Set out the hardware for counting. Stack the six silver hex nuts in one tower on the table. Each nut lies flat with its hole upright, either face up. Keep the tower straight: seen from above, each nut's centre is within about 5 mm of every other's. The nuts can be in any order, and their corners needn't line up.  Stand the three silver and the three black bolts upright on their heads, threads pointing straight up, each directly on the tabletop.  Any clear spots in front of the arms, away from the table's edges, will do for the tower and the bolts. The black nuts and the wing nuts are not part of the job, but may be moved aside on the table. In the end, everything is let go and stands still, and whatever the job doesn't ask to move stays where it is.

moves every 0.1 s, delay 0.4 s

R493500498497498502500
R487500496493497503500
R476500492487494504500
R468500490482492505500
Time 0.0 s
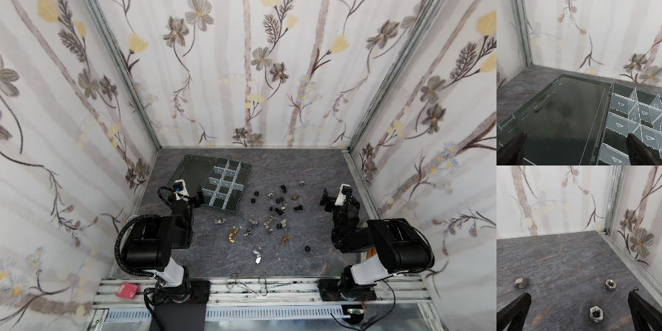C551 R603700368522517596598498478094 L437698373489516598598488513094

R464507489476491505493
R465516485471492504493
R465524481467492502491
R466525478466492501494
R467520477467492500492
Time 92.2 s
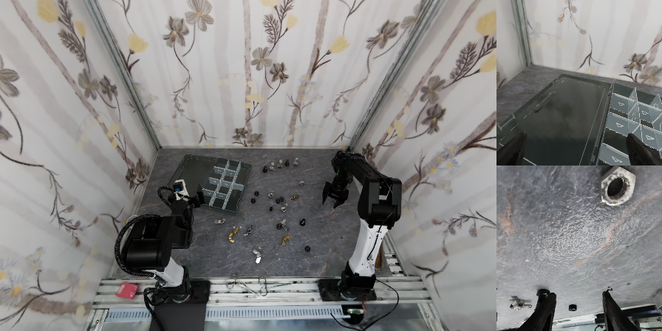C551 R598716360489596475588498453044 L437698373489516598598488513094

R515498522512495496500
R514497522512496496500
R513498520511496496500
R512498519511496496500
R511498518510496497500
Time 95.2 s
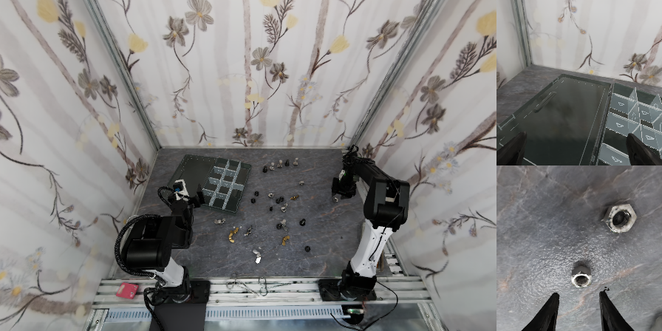C551 R612721374500600501593500464037 L437698373489516598598488513094

R500523494496500501500
R500520495496500501500
R500518496496500501500
R500517496496500501500
R500516495496500501500
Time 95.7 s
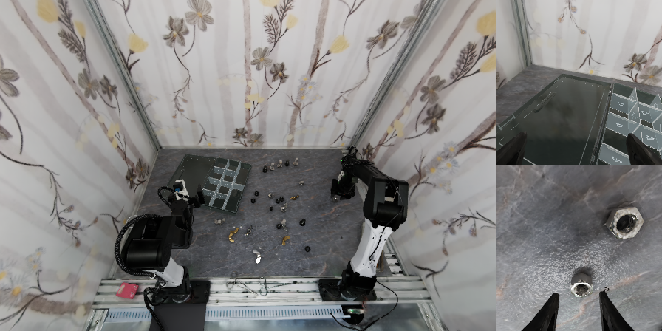C551 R612724374500600502593501464037 L437698373489516598598488513094

R500516495496500501500
R500514495496500501500
R500509496
R500503498
hold
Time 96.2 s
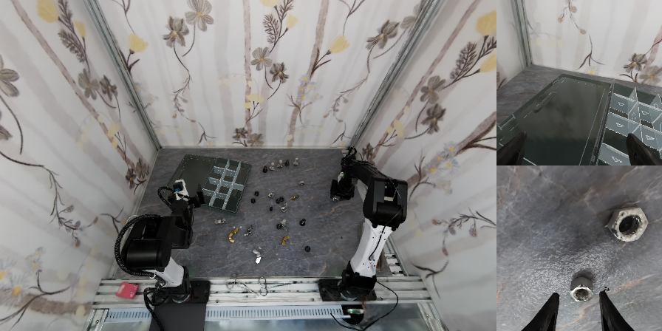C551 R612726374500600501593500464037 L437698373489516598598488513094

hold
hold
hold
hold
hold
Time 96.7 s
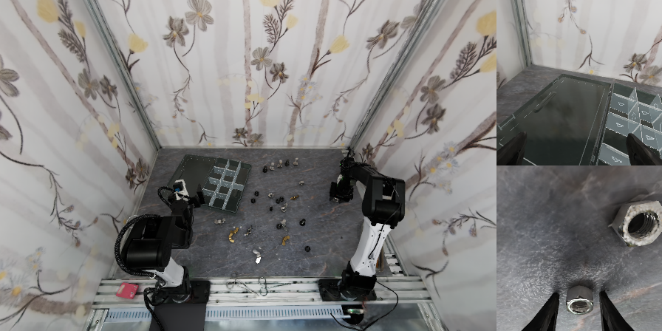C551 R612729373500600498593500464037 L437698373489516598598488513094

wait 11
R500499501500500500464
R500499500500500500464
R500499501500500500479
R500499500500500500479
R500499501500500500479
R490488509500497500490
R479478517500493500490
R472472526500489500490
R465475529499486500490
R464484523496486501490
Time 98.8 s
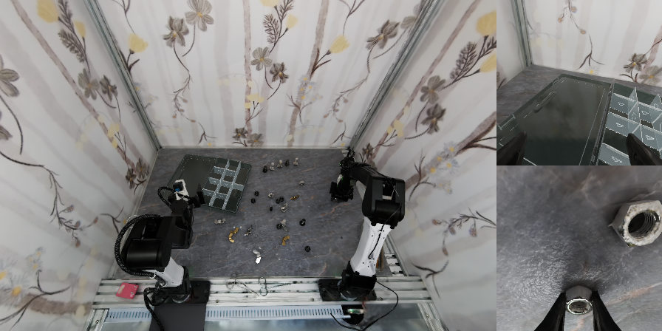C551 R612729373499600498593500464023 L437698373489516598598488513094

R475496509493490501490
R480510505493490500490
R483519504493490500490
R482523508495489500490
R482522510497489500490
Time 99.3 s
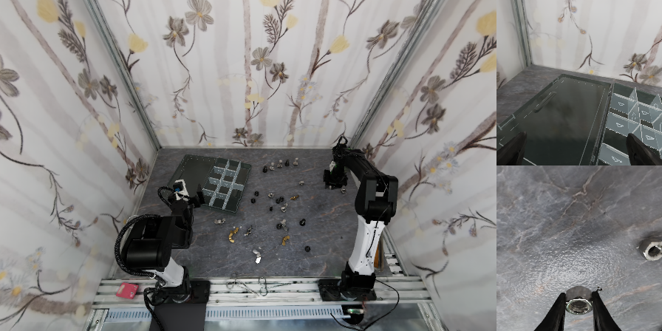C551 R603718385500600503597501476023 L437698373489516598598488513094

R487515507498492500490
R491512506500493500490
R494512506500494500490
R495515505500494500490
R495518504500494500490
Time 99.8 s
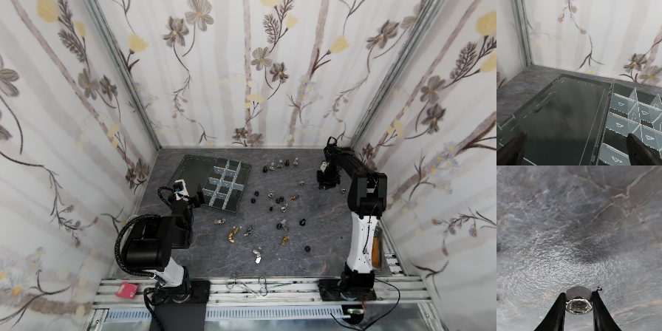C551 R598723386500600497599500487023 L437698373489516598598488513094

R495520503499494500490
R495521502498494500490
R495521501498495500490
R495518500498496500490
R495515500
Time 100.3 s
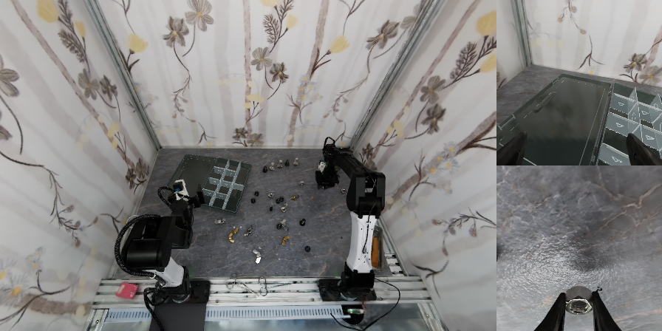C551 R597724388500600498600500493023 L437698373489516598598488513094

R495513500
R495513500
R495513499
R495513499
R495511499
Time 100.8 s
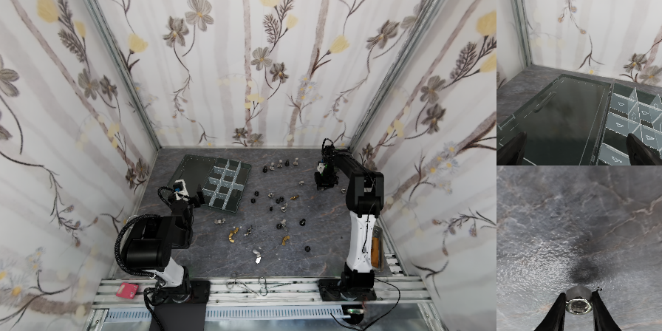C551 R597726388500600498600500496023 L437698373489516598598488513094

R496507499
R498502500
hold
hold
R500500500500500500514
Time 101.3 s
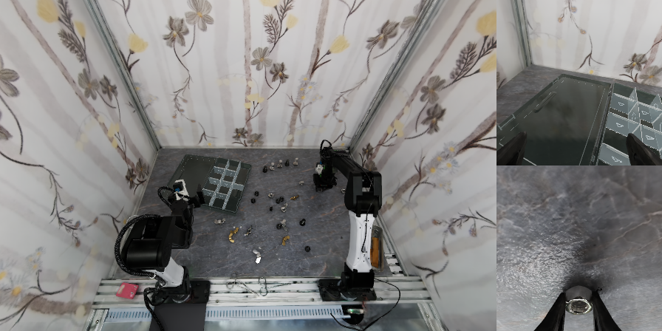C551 R596729388500600496600500497023 L437698373489516598598488513094

R500500500500500500514
R500500500500500500512
hold
hold
hold
R501486499
